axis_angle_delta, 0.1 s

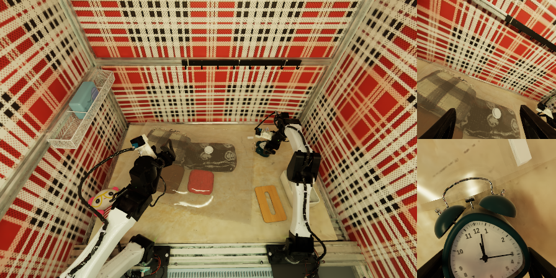R 531 -309 52, 17 22 -96, 89 -46 5, 86. L 319 225 346, 99 -5 -15, 3 -88 47, 72. Camera -107 53 912, 63 -2 -78, -1 -100 1

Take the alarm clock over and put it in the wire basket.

right position: -1.2 -0.1 1.9; rotation: -0.67 0.74 0.09 0.7; gripper: 7.7
left position: -0.9 -0.9 0.2; rotation: -0.70 -0.49 0.52 9.3; gripper: 7.7
